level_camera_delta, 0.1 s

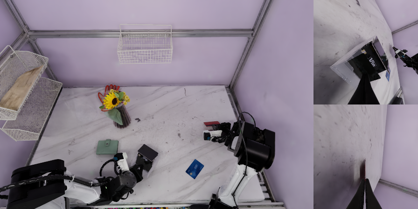R 315 854 538, -32 50 81, -5 -86 51, 0. L -76 835 305, 45 52 73, 68 -73 11, 0. Camera 882, 0 78 63, 100 0 0

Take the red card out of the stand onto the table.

R500500500500500500513 L497506495499502503500
